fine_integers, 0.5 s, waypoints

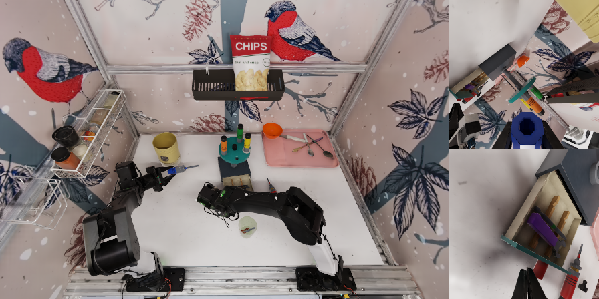R 289 25 53, 56 -20 -80, 61 -56 56, 0. L 368 277 165, 65 -70 -29, 65 32 69, 26. Camera -131 57 885, 65 0 -76, 0 -100 0
28949,2534,5323,23640,11390,6137,0,36756,27705,16462,13579,12849,-109,2586

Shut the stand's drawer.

28791,1954,3414,23491,11583,5617,0,31682,26762,12362,12225,15593,-4865,0
